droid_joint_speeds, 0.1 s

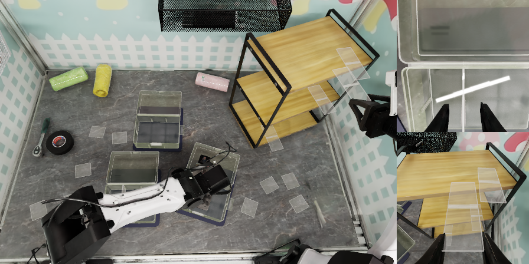R joints -39 79 88 -47 -47 -30, 349 -424 361, 88 24 -42, 26 -96 0, 44. L joints -63 112 76 -43 -10 -42, 216 -33 39, 26 -9 -96, -32 -95 0, 39. Camera -5 -3 863, 47 -5 -88, -2 -100 4

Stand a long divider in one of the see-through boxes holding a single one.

[-0.46, -0.20, -0.09, -0.56, -0.40, -0.45, 1.00, 0.00, -0.12, 0.18, -0.26, 0.01, -0.02, 0.57]
